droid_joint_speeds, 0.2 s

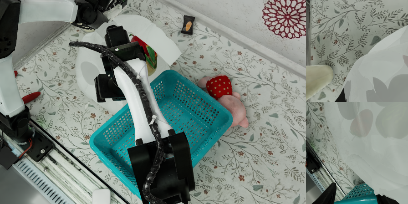R joints 56 127 119 -68 -18 7, 234 123 132, -11 35 -93, 76 -58 -31, 62. L joints 3 109 72 -21 -11 14, 462 355 75, 52 21 -83, -7 -96 -28, 20. Camera 7 -204 795, 38 30 -88, 62 -79 0

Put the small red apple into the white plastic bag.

[-0.07, -1.20, -1.61, 0.65, 0.59, -0.06, 0.32, -0.05, -0.10, 0.16, -0.30, 0.00, -0.05, 0.74]
